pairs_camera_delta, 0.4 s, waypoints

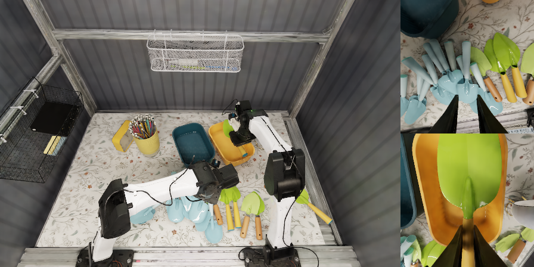R 176 43 967, -7 41 91, 94 -29 20, 20. L 19 230 804, -1 37 93, 93 34 -13, 33. Camera 893, 0 -62 -79

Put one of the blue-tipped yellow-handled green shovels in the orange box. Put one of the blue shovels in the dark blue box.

R: position x=+14 y=+26 z=+78 rotation rx=-5.3 ry=-2.8 rz=-4.7 grip=-20 | L: position x=-5 y=+5 z=+8 rotation rx=-0.2 ry=-2.2 rz=+1.0 grip=+1
